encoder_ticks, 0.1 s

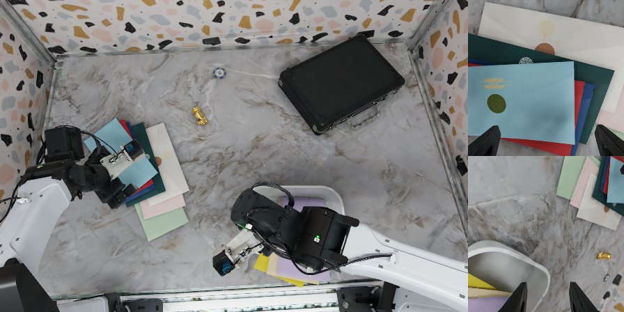R joints 63 84 64 -40 5 -69, 181 12 149, 31 41 -86, 67 55 50, 38. L joints 8 88 53 -36 20 60, 322 294 72, 33 -29 -90, -81 -58 -12, 86. Camera 51 38 828, 38 -2 -93, -5 -100 0
2764,3002,2781,1588,2108,1258,38,2135,3046,2649,1642,2278,2735,86

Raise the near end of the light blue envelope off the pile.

2697,3151,2864,1744,1925,1161,38,2135,3052,2650,1643,2277,2737,86
